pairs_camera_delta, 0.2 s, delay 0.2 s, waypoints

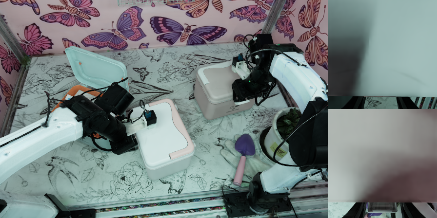R 271 -42 798, -7 38 92, 95 -25 17, 47. L -98 103 720, 34 42 84, 36 77 -52, 43. Camera 782, 0 -56 -83

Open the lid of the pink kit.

R: position x=+0 y=-1 z=+2 rotation rx=+1.0 ry=-0.5 rz=+0.4 grip=-15 | L: position x=+13 y=+26 z=-17 rotation rx=-0.1 ry=-13.2 rz=-19.0 grip=-13
